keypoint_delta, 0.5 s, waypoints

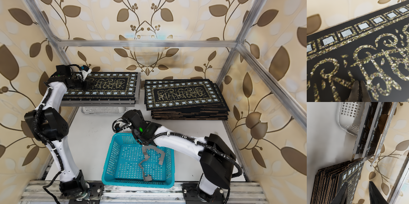R -104 583 397, -26 46 85, -26 -88 40, 31. L -413 576 634, 39 63 67, 87 0 -49, 0. Camera 798, 0 77 64, 100 1 0

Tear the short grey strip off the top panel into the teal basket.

R453517568542453538566435523 L496510500496505499496506498
